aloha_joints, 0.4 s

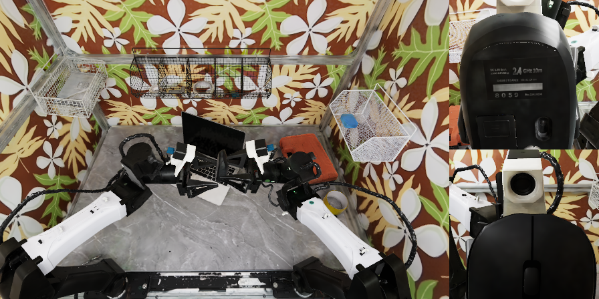R joints 22 66 46 41 -67 20, 214 -45 385, 0 99 13, 100 0 -2, 56. L joints -36 72 56 19 54 -2, 211 -18 369, -2 -100 1, -100 2 -1, 69. Camera -119 -42 885, 62 -1 -78, -1 -100 0
[-0.626, 1.256, 0.975, 0.331, 0.946, -0.035, 0.73, 0.383, 1.146, 0.804, 0.712, -1.173, 0.352, 0.60]

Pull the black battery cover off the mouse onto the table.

[-0.626, 1.256, 0.972, 0.331, 0.947, -0.035, 0.60, 0.383, 1.146, 0.804, 0.712, -1.173, 0.352, 0.16]
